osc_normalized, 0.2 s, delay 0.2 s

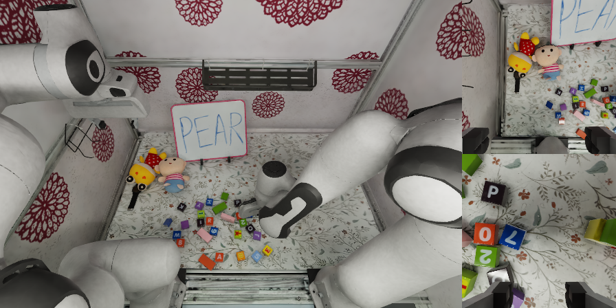R 247 -68 87, -1 0 -100, 33 -94 0, 42. L 331 374 466, 0 0 -100, 1 -100 0, 78. Camera -125 62 888, 64 -1 -77, 0 -100 0

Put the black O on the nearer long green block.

[-0.067, 0.074, -0.072, 0.001, -0.001, 0.098, -0.09, 0.000, 0.000, 0.000, 0.000, 0.000, 0.000, -1.00]
